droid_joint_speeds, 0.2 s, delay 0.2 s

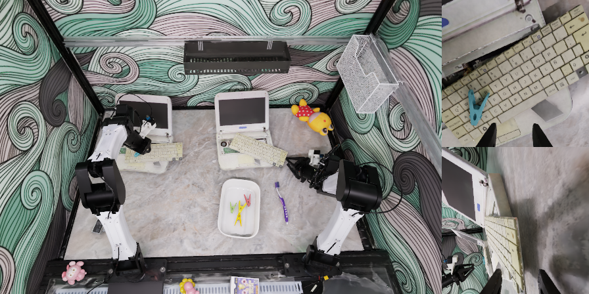R joints -17 116 39 37 -51 53, 408 -294 31, 69 60 -40, -25 -32 -91, 34. L joints 5 118 98 -56 10 33, 451 315 100, 24 -16 -96, -49 -87 2, 33. Camera -111 33 987, 53 -3 -84, -3 -100 1

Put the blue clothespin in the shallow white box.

[0.00, 0.00, 0.00, 0.00, 0.00, 0.00, 0.63, 0.13, 0.02, 0.03, -0.01, 0.05, 0.15, 0.63]
